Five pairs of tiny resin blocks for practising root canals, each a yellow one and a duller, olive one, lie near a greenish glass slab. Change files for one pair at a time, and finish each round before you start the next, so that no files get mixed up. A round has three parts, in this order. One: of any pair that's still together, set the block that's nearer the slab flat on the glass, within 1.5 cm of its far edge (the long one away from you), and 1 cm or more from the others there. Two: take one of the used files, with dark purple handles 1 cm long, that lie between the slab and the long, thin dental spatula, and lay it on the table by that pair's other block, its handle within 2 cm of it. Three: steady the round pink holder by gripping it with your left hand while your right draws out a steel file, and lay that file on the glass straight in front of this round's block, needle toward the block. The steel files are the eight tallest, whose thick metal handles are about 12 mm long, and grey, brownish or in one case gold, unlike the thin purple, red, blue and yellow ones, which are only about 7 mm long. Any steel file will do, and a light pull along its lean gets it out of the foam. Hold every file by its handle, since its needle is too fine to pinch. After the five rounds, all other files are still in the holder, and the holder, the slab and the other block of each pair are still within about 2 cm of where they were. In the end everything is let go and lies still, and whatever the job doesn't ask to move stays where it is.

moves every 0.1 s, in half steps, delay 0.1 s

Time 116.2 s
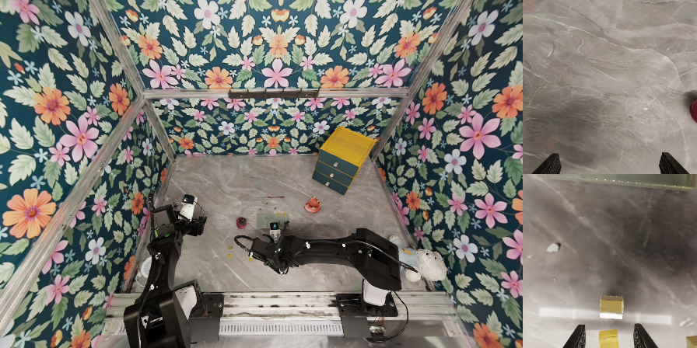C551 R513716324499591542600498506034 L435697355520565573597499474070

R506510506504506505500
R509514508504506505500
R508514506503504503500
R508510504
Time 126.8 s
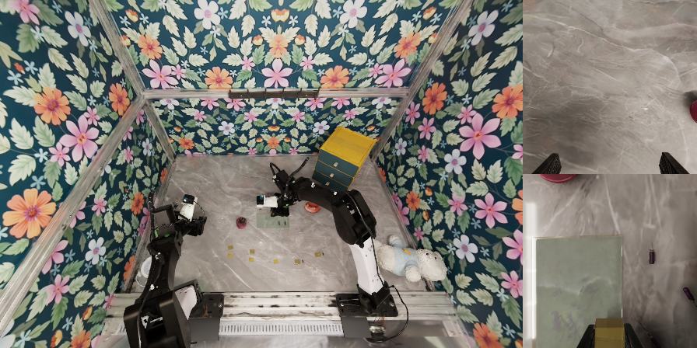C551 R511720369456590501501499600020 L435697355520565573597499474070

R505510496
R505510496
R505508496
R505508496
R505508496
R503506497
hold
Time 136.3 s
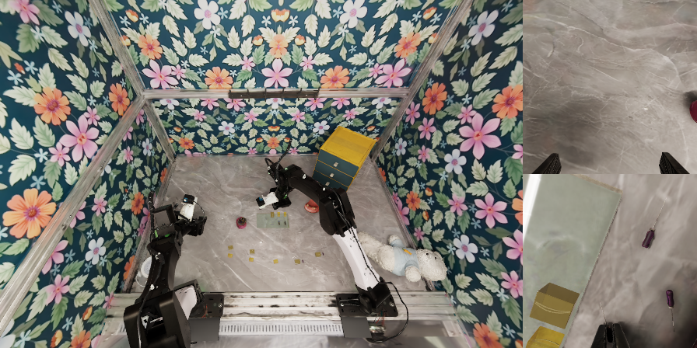C551 R516725378475596491464500593005 L435697355520565573597499474070

L527514500494530500500
R502492499 L542518499492546501500
R503484497497500499497 L549514501494554500500
R503458497 L552510500497558499500
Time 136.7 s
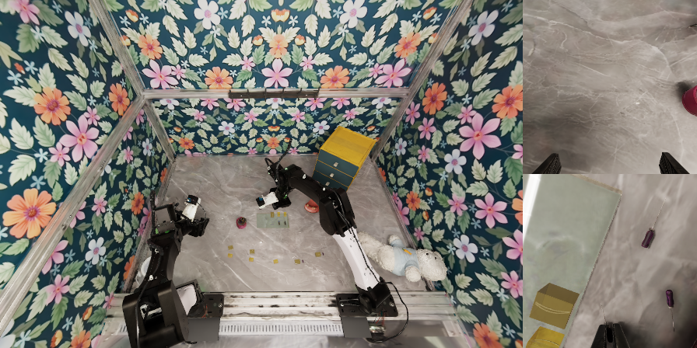C551 R515725378474596491464500593004 L439700355530569566592498460070

R503432497 L556510497499560496500
R497408490499508498497 L556510492500560494500
R496402476498516494497 L554510491501558491500
R500418468496518493497 L548506491501548491500
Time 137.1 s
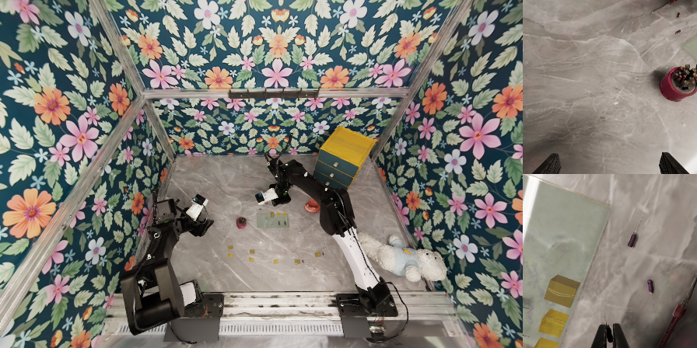C551 R514717378475596491466500594004 L444703355547569555579496438070

R495426459498528492497 L551506490505548488500
R489432459501540491497 L555508489506552486500
R489444453503548491497 L558512490508556480500
R483454455505554490497 L558512490511556475500
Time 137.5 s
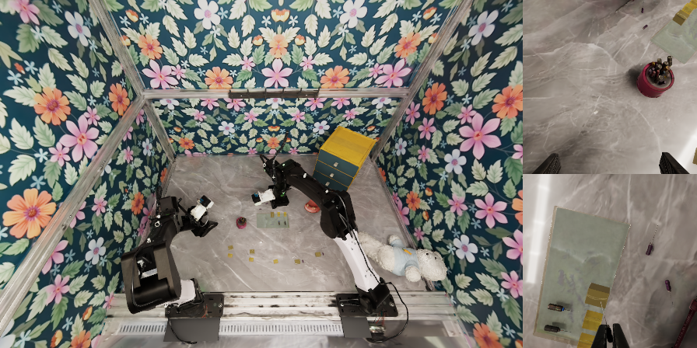C551 R512711369479597491480505598004 L449705355561566544563494423070

R483464459505556490497 L558510490516554472500
R481466466508558491497 L558508490519552469500
R483468468508560493497 L558510492522550464500
R487466464508560493497 L556510492523546461500
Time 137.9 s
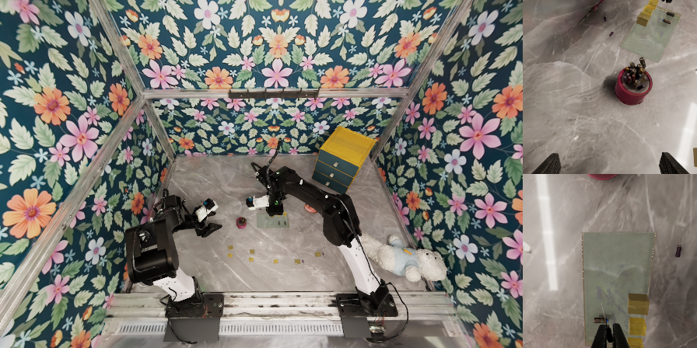C551 R509710360486599494505507600004 L455710356577556532542494409070

R491464465511560496497 L564514496524540463500
R495466464514560498497 L571516500523534465500
R499468465515562500497 L561512499517524474500
R498468467516562503497 L543508503512514479500
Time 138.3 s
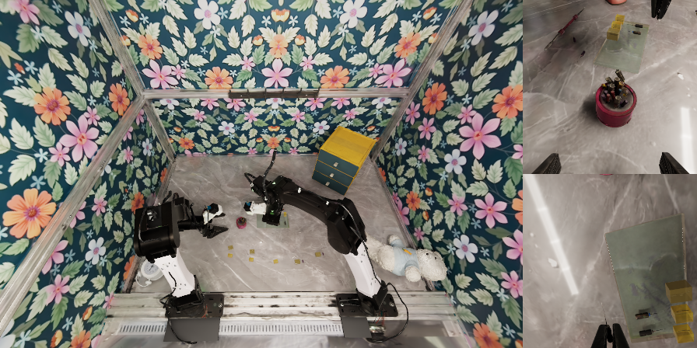C551 R509709350491600499530504595004 L464715356588542521524498403070

R496470468518562505497 L524504503508506485500
R496472468518560505497 L518506498504504486500
R494474468518560505497 L516508491496504489500
R497474470518560505497 L516506484492504488500
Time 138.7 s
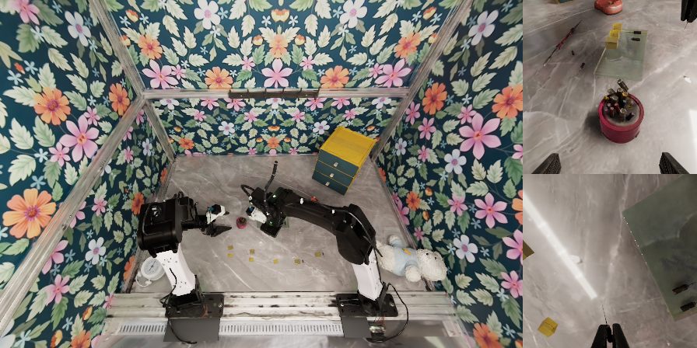C551 R509709340494600505554499584004 L465716359589539523522505403070

R504478472517562507497 L515504482490504488500
R510478472518562509497 L515502482491504490500
R512480473519562513497 L515500482491504490500
R513480475521562514497 L513500483491504490500
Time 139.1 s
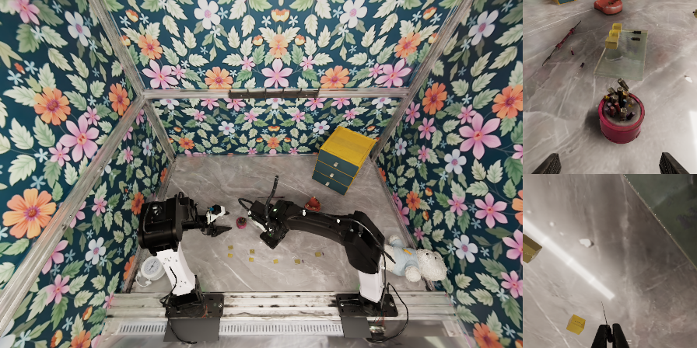C551 R512710331497599510574495567004 L465716358590538522522505403070

R511482475522560516497 L512500484491502492500
R512484477522560516497 L507500489494500494500
R512488477523560518497 L506500492
R512490479523560518497 L503500495
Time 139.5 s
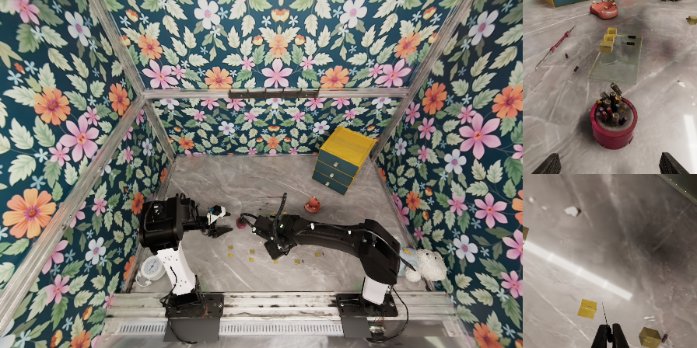C551 R516711323498599515588494548004 L467716357591536520521502402070

R503486495519546515497 L501500497
R496494508517536513497
R494502514514528512497
R497510511514524510498
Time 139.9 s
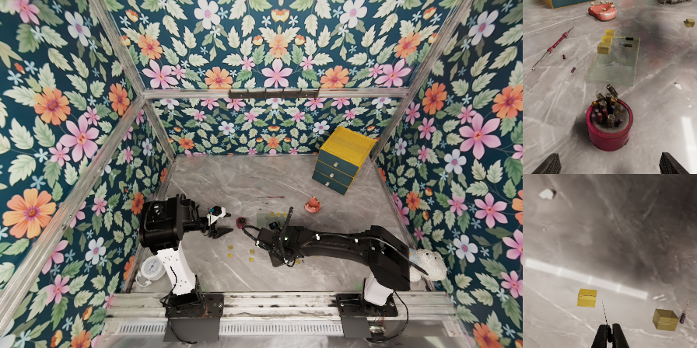C551 R519714319498598521596496527004 L467716356592535520521500402070

R495504510513518508498
R488498514514512510498
R487496517513510508498
R489498518511508507498
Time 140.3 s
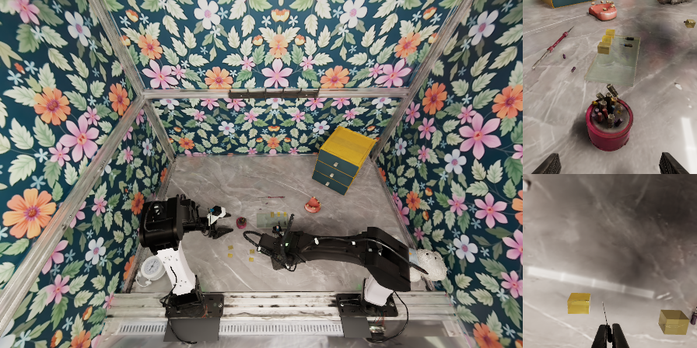C551 R520718317499598522598496522004 L467716356592535520521500402070

R491498518511506507498
R493502517510504505498
R493500517509504503498
R489494518509504503498
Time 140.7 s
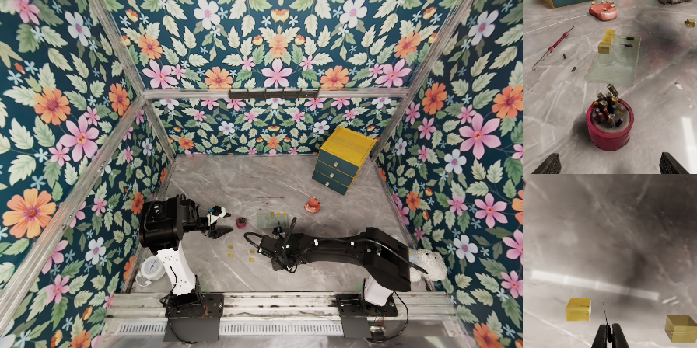C551 R520720317498597522598497519004 L467716356592535520521500402070

R489492518509502503498
R491492518509502501498
R493492517509502501498
R495492516509502501498
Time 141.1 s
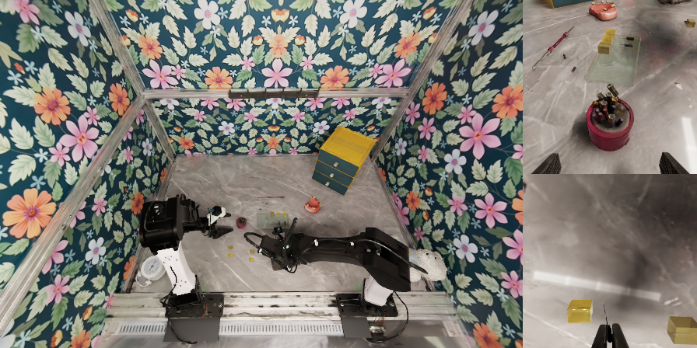C551 R520720317497597523598499519004 L467716356592535520521500402070

R495492516508502499498
R496492514508502499498
R495494510506500500499
R494494508
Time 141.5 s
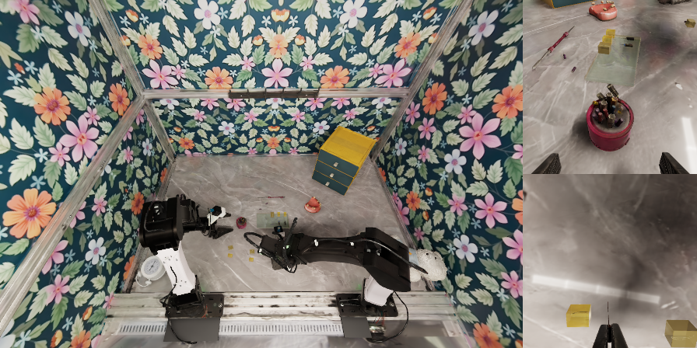C551 R520719319498597526598497518003 L467716356592535520521500402070

R493494504
R492496502
R494496502
hold
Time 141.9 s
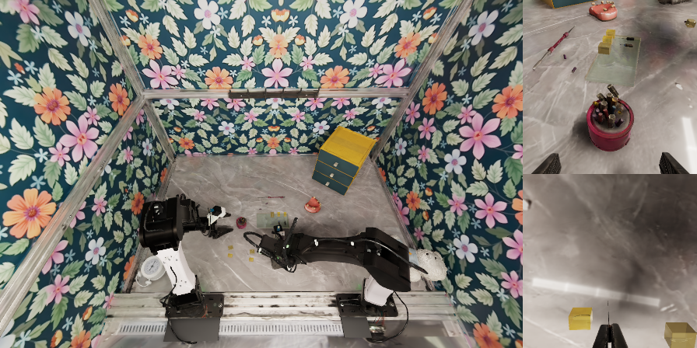C551 R519719319497596527598498518003 L467716357592535520521501402070

hold
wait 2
R501514497 L516510503
R501522497 L528516508
R501528497 L535520510
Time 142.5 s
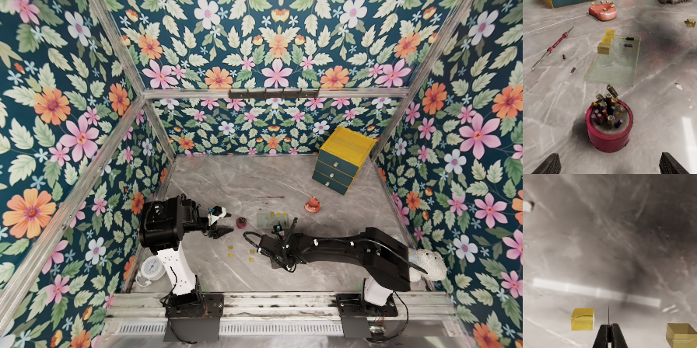C551 R519719320497596527598498518003 L469717356592535519520500402070

R504524494 L520512517
R509522495 L514508523
R509520495 L513508521
R511520494 L516510516
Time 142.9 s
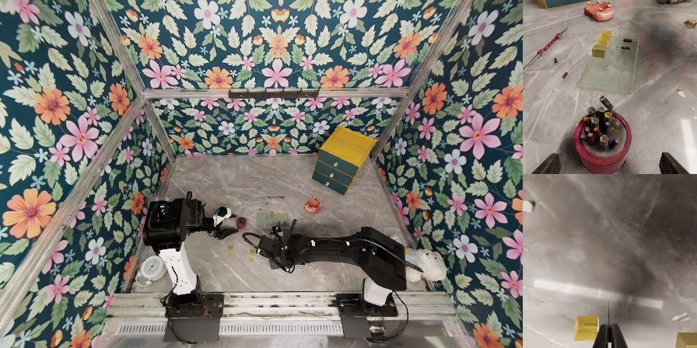C551 R518721320496596528598499518003 L473718357592534519520500402070

R513520494 L515510514
R513518494 L514510517
R511518494 L513510515
R511518494 L513510515
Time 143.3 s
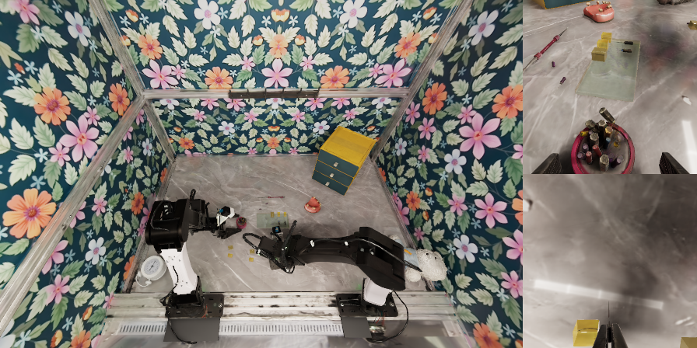C551 R518722320496596528598499518003 L476719357592534519520500402070

R513518494 L506510513
R515514493 L502510512
R515512493 L499510509
R513512494 L498512507
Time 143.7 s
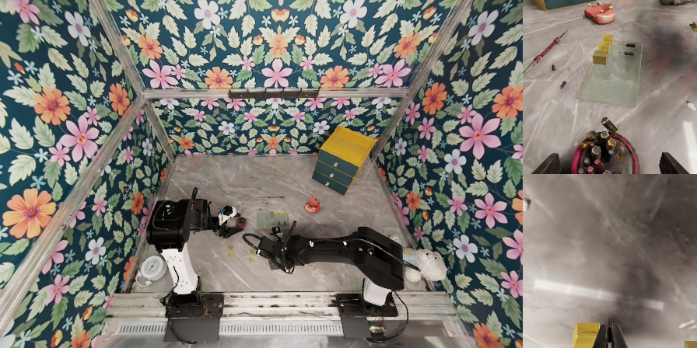C551 R518723320496596528598499518003 L478719358592534519521500402070

R513512494 L497512505
R511508494 L499512503
R506504498 L499512503
R502502499 L498510501
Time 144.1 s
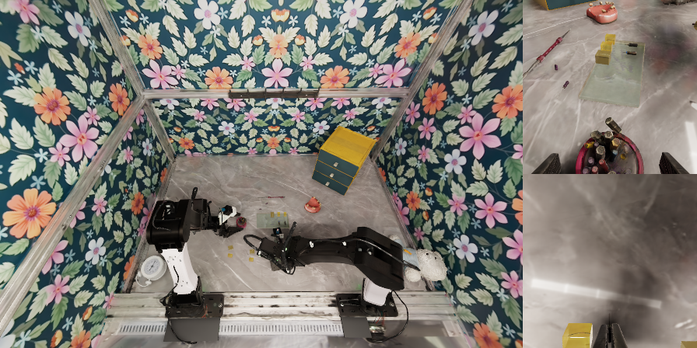C551 R519724319497596527598498518003 L477719359592535520521501402070

L500508500
hold
hold
hold
